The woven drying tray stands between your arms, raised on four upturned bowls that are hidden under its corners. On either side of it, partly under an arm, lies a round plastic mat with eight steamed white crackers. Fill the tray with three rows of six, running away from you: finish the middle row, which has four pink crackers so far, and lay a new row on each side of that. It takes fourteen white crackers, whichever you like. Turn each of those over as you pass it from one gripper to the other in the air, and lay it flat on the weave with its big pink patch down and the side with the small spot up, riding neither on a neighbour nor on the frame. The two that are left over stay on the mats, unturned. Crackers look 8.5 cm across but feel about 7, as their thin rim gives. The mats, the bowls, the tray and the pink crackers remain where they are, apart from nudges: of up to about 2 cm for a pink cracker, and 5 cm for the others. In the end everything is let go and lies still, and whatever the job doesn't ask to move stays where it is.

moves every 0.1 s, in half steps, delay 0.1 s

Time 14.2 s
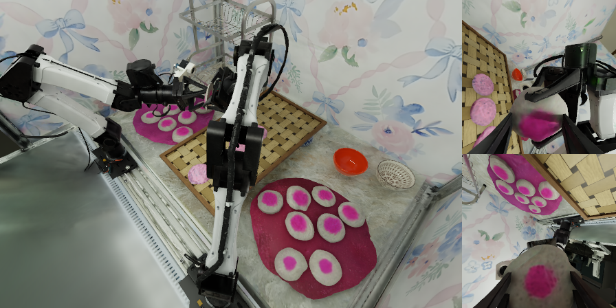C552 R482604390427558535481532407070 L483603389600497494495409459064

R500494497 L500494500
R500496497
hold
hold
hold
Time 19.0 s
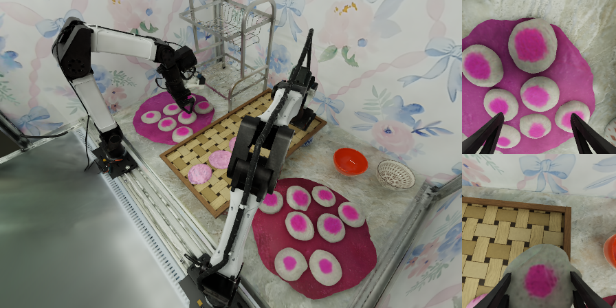C552 R560637398540579547576500435070 L451650433511599511555503416091

R547522551507504497490 L502544497495498514500
R554542551503506500490 L501550498494498515500
R550564543 L506550499494498515500
R544576539 L507546500493498513500
R523572519492502504490 L510536503496496509500
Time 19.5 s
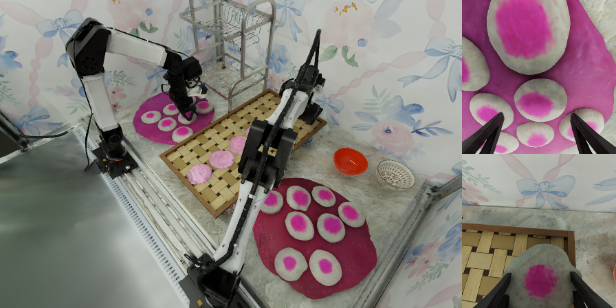C552 R571642410544574551574502433070 L449662431498600505553505416091

R508564506492500504490 L513522507498496503500
R497544498492500504490 L517506510
R495528497495500504490 L517500510502498497500
R495524497495500504490 L517500510
R495524497495500504490 L517500510
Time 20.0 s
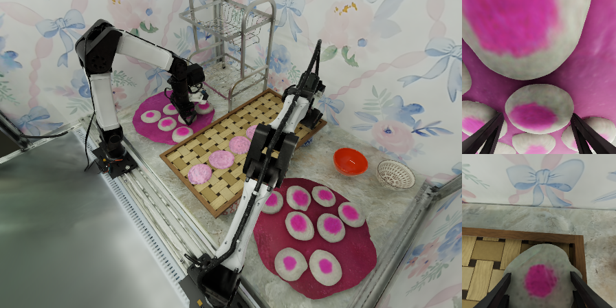C552 R573648411543576549574501433070 L448665431495600502553505416091

R495522497 L517500510
R495520497 L517500510
R495518497 L516500509
R495516497 L516500509
R497512498 L514500508503496495500
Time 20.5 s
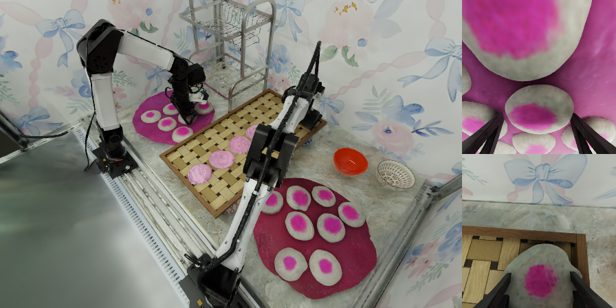C552 R573650411542577547574501433070 L449665431494600501553504416091

R497506500 L513500507
L509500504
L509500504
L507500505
L505500503
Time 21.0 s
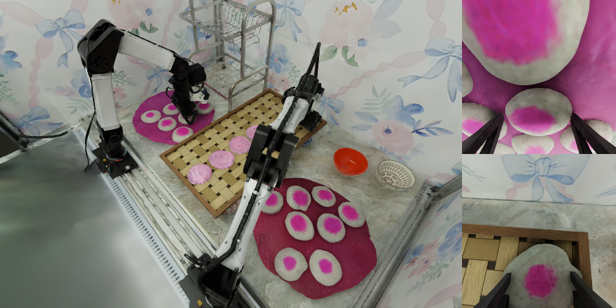C552 R573651411542578547574501433070 L450665432495600502555505417091

hold
hold
hold
L497500498
L497500498
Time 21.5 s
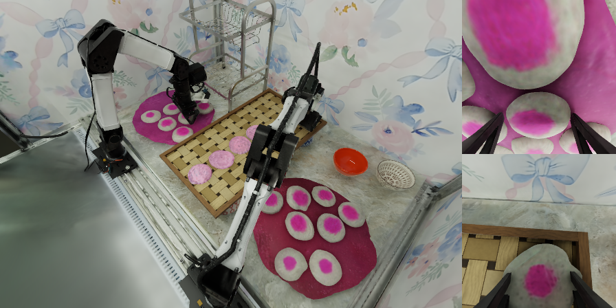C552 R573651411542578547574501433070 L451665432497600503555505417091

L497500498
R500500500500500500514 L497500498499502502462
R500500500500500500513 L497500498499502502462
R500500500500500500510 L491500499499500504479
L488500499501500506490
L488500499501500506491
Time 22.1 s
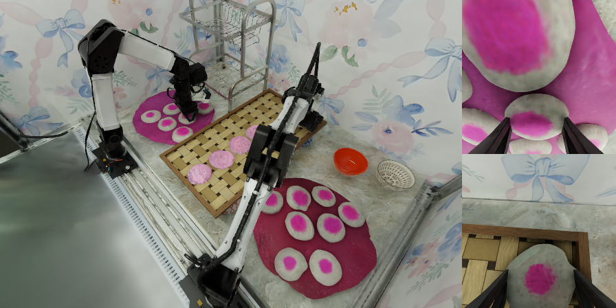C552 R573651411542578547574501433082 L452665432498600503555503416063

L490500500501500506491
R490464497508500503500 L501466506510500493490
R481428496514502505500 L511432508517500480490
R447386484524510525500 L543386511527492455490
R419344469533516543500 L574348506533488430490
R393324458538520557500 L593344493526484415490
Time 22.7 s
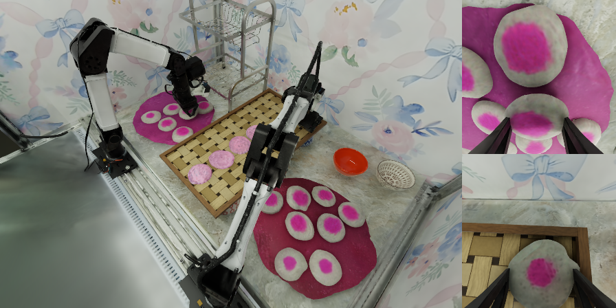C552 R569646408537579548570510430082 L456653435511598516558506419063

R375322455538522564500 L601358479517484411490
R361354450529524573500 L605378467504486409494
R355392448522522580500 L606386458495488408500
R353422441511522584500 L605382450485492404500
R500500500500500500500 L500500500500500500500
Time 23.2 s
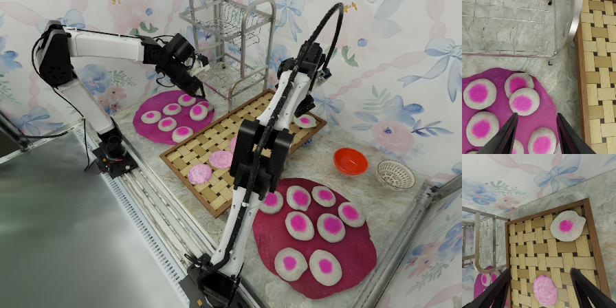C552 R548619401514578561547549426082 L472632432553580529566483427053

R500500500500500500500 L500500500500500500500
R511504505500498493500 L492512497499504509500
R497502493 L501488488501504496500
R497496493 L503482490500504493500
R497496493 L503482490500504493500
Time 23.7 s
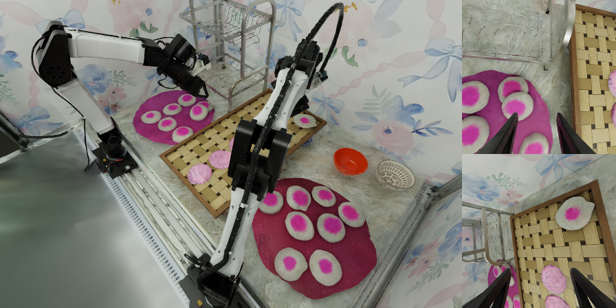C552 R548619403513578561547549427082 L472635433550582529568484428053

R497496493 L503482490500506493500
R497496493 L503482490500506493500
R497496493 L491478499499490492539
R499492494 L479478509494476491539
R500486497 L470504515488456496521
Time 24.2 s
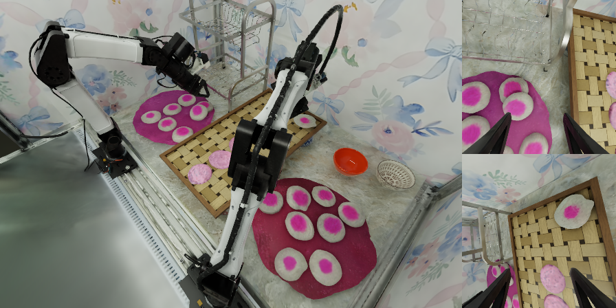C552 R547621402512579560547548426082 L471631433552580531569482430091

R500482497 L464532516481444506500
R500482497 L463556518479438512500
R500484497 L464570516477436518500
R500486497 L473574513482446519500
R498490499 L481566506484456518500
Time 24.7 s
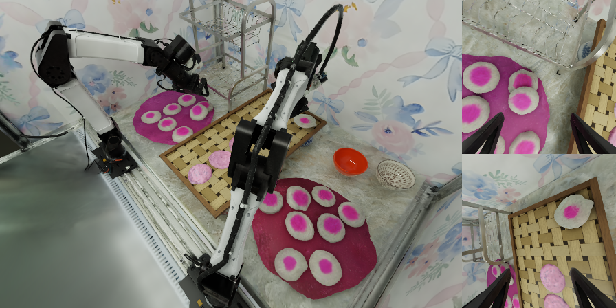C552 R547619402513579560547549427082 L466639436536586537589480459091

R500496500 L491542506491472513500
L497526505496484509500
L501510506499492504500
L504502505
L505502503
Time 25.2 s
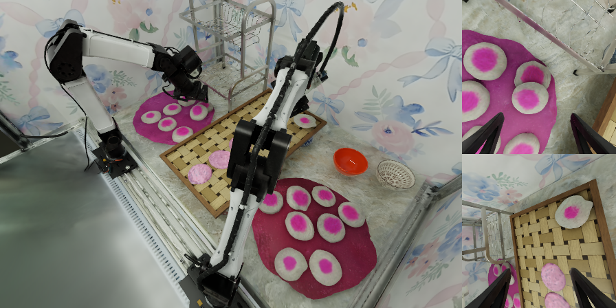C552 R547618402513578561547549427082 L464645436528589536594483470091

L505502503
L505502503
L503500502
hold
hold
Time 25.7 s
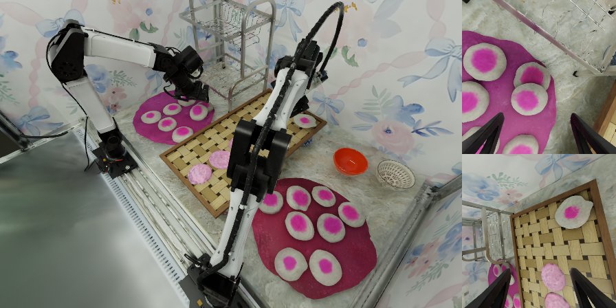C552 R547618402513578561547549427082 L465645436527589537594484471091

hold
hold
hold
hold
hold
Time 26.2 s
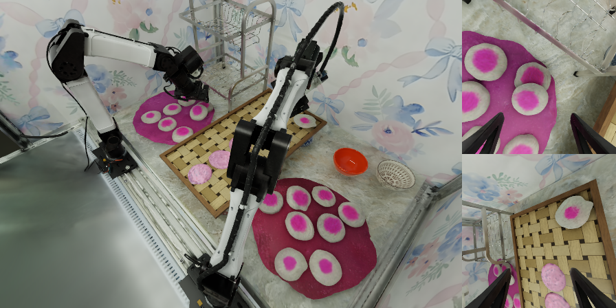C552 R547618402513578561547549427082 L465645436526589537594484471091

hold
L496524499496498509500
L491548496491498516500
L488574499488496523500
L487588501486496527500
L492572504489496522500
L495552507492498514500
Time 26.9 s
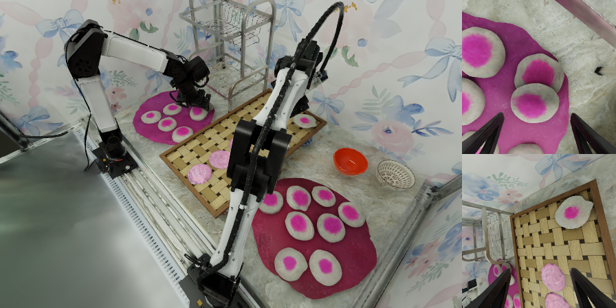C552 R547618402513578561547549427082 L463659436512595530596496473091

L498526506495498507500
L498512506
L498506506
L497504505
L498504503
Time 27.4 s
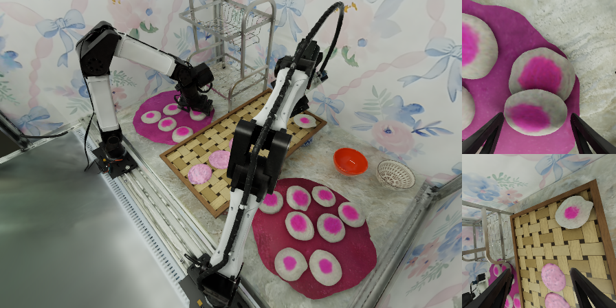C552 R547618402513578561547549427082 L464662436510595528596498473091

L498504503
L498504503
L499504502
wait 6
R500500500500500500511 L497502498499500502462
R500500500500500500511 L497502498499500502462
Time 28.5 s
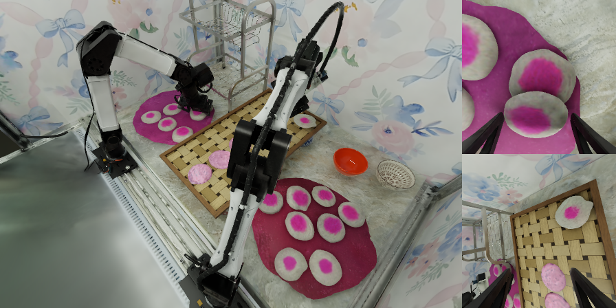C552 R547618402513578561547549427087 L464662437510595529596498473074

R500500500500500500506 L498502499499500502479
L498502499499500502490
L498500499499500502490
L498500499499500502490
R483486493503502510500 L506468499504500491490
R466470486503504520500 L514434500511502481490
R441450475507510535500 L547382497517502453490
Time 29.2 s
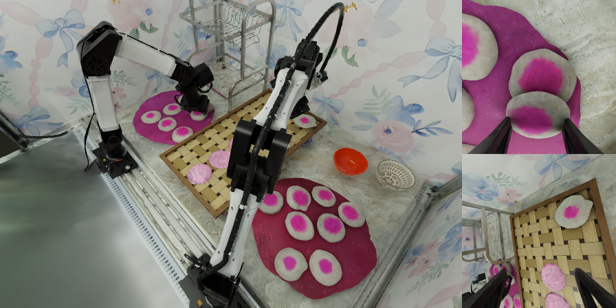C552 R547619401512579560545550426092 L464662437510595529596498473064

R424426465510512544500 L575336492521504429490
R406414460510514551500 L588330480516506416490
R394416459508512557500 L596344465511512412490
R387434459503510561500 L593368449503518414490
R387450459496510564500 L590374439498522413490
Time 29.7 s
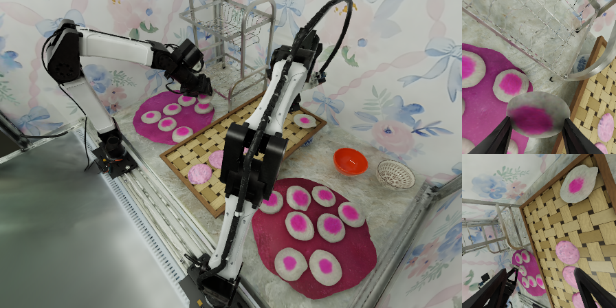C552 R534607396497576564522563426092 L476635434550578537586460469064

R388460457491510565500 L588368428495528410490
R387460456488510565500 L584358420495532408490
R388456454486508564500 L572356409494538409490
R386450453486508564500 L560356398492544411490
R388450454483508562500 L541360387493550414490
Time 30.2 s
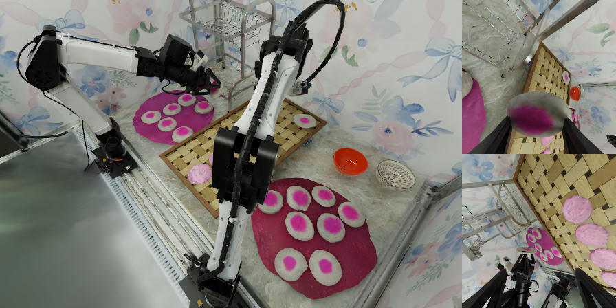C552 R517602390475575561493561421092 L488619421584550522555425462064

R388452454480506562500 L527360377493554414490
R390456458478504558500 L504370367494558419490
R392458462478502555500 L484378364496560423490
R405460471484498543500 L470404377498552437490
R417466478488494531500 L462428392499544450490
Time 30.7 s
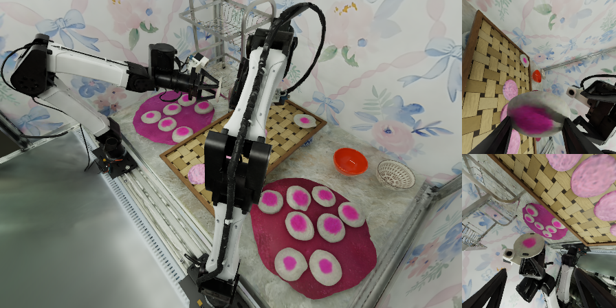C552 R500598386454572553473545415092 L489608400598517493513409461063

R434476485493492520500 L464448416501532464490
R448484490495492514500 L469462433501524474490
R464492492496494509500 L478462455503518478490
R475492490497494508500 L485462470504512481490
R481492492497496508500 L489462477506510482490
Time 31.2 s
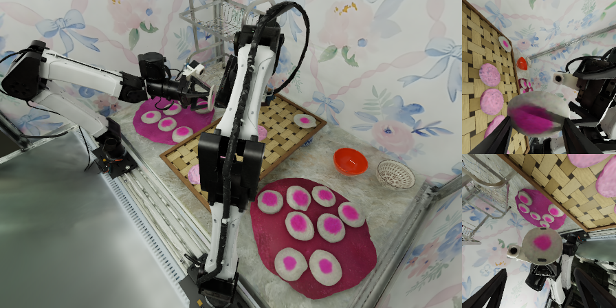C552 R493596385449570550472542413092 L485608391598509481502407463063

R483492490497496508500 L490462480506508482490
R484492491497496508500 L490464480506508482490
R484492491498496506500 L490464480506508482490
R486492492498496506500 L490468483505506486490
R489496495 L495474489504504488490
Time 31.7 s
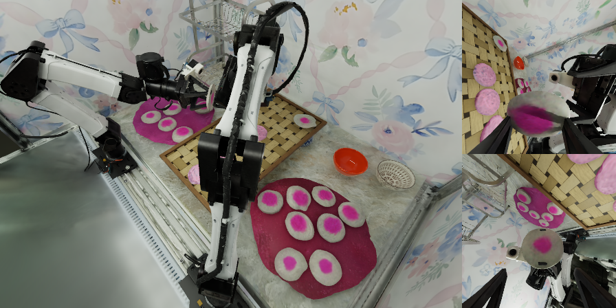C552 R492595384447569549472540413092 L484605389598505479496408461063

R494496498 L498486496502502494490
hold
L500504500
R500506503 L500506503
R500508503 L500506503
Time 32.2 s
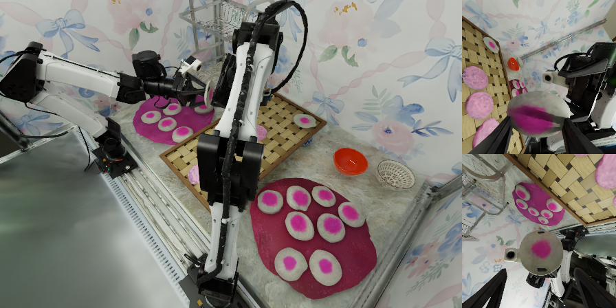C552 R490594384446569549472540413092 L484602388597501477492409460063

R500508503 L500506503
R500508503 L500506503
R503508502 L500506503
R502508504 L500506503
R500506503 L502506501
R502506501 L500506500
R502504501 L502504501
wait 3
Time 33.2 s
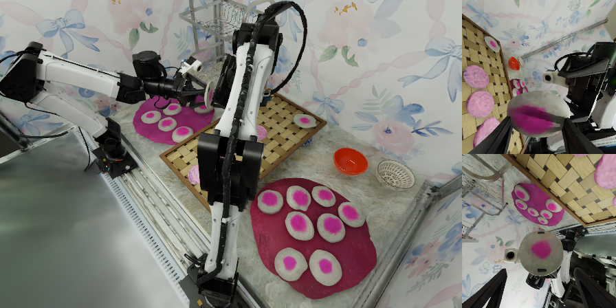C552 R491595384446569548472539412092 L484603388597502477493408461063

hold
R489512509506498492500
R474522519509494487500
R463532528509492484500
R462520532512492487500
R476510530511494488500
R489512526506496492500
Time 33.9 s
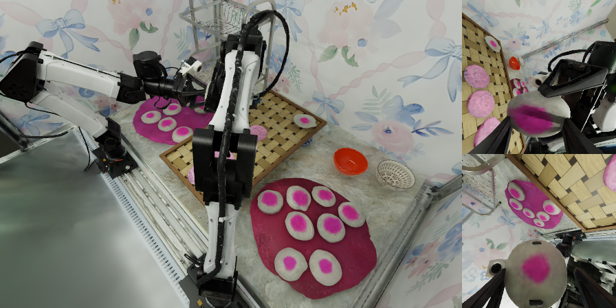C552 R482602388446571545480541411092 L484603388597503477493408461063

R498512520
R501508516
R503494510505500496500
R503488507505500496500
R504490505
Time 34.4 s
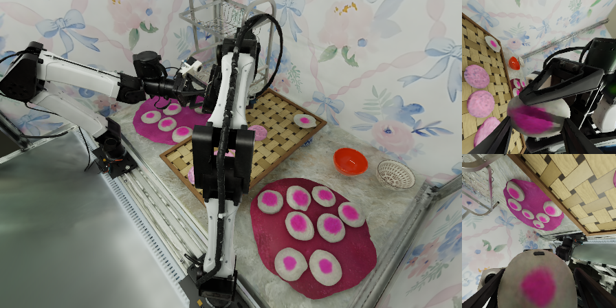C552 R482606390446572544481540410092 L484603388597503477493408461063

R504490505
R503490502
R503490502
R503494500
hold
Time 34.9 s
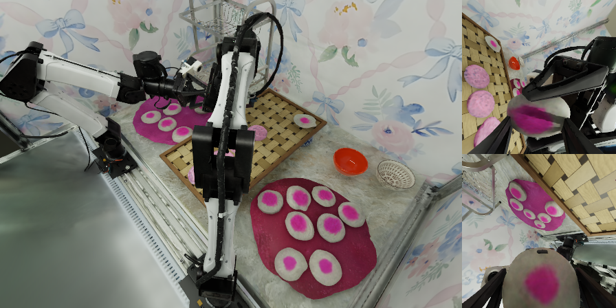C552 R482604391447571545481542411092 L484603388597503477493408461063

hold
hold
R500500497500500500462
R498500499500500500462
R498500499500500500480
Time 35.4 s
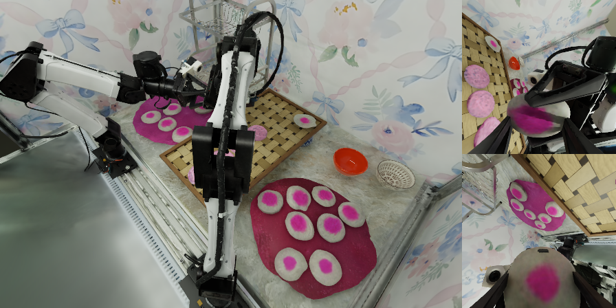C552 R482604391447572545481542411066 L484603389597502478493408461063

R500498500500500500488
R500498500500500500489
R500500500500500500490
R500500500500500500490
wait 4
R506496499504500498490 L493498503501498498529
R513492499505500496490 L489496505502498497529
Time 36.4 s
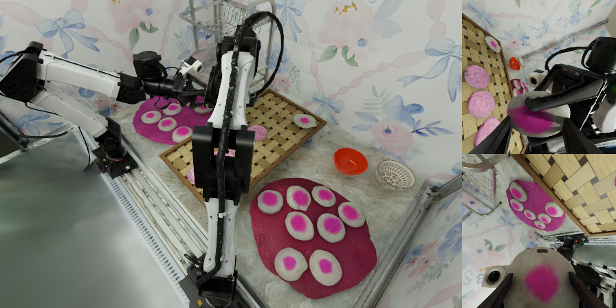C552 R482604391447572545481542411065 L484603389597502478493408461072

R556482504523498475490 L471530548512478511519
R599472509540498455490 L450564590521460525500
R622482511547492438490 L443592624531450542500
R633484514550488427490 L449608636534448556500
R621490520546480422490 L452614633533454568500
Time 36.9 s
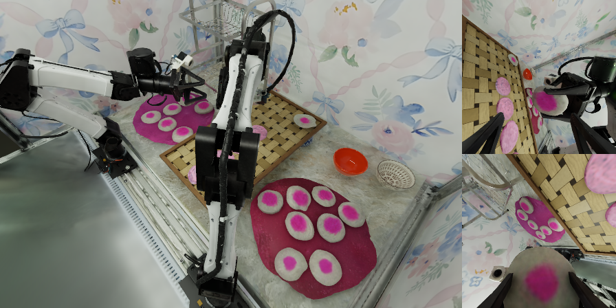C552 R496607391463576553496556417065 L477610405599515501514414452091

R612500526541476419490 L449600626534460573500
R608508531535474417490 L440586615533468578500
R608512531530474413490 L430584605529476583500
R613508534527472411490 L416588590523484588500
R614508537524472411490 L407590579518490592500
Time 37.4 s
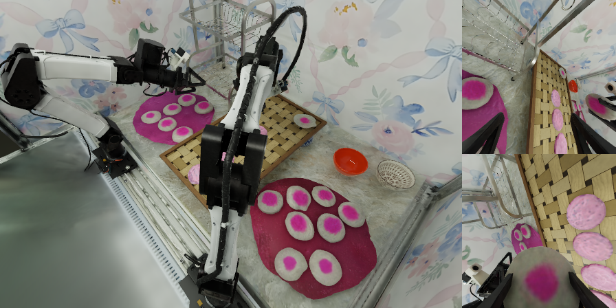C552 R513615395488579560537560429065 L468623430580552529559439447091

R614514540518472410490 L397588559511500591500
R613526544511472409490 L389584549505504592500
R614540547502474411490 L381580533495510593500
R614556550497476412490 L376578522489514591500
R614574550488478417490 L376576512478516585500
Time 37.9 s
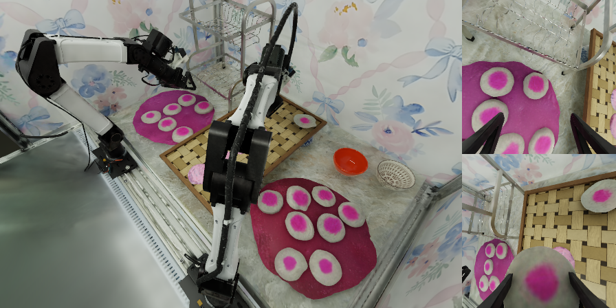C552 R530622402515576564575533443065 L451635444544583533582477447091

R613582549483478421490 L377576503472516581500
R598580548486486441490 L400566502471510561500
R585570546490492459490 L423552501477504543500
R569514547505500472490 L443542494480502528500
R560466550517502480490 L458534487483502520500
